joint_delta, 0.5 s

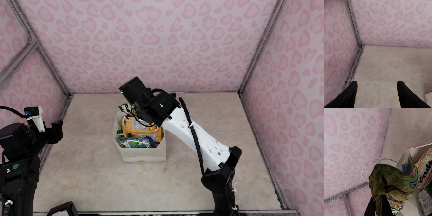R joints 52 111 131 -63 32 113, 369 14 357, 79 16 -59, -57 -16 -81, 10. L joints 21 47 50 -24 15 6, 299 373 302, 93 8 -35, 9 -100 0, 64. Camera -116 -66 880, 64 1 -77, -1 -100 -1

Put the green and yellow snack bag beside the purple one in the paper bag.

R495506463506500504499 L500500500500500500499
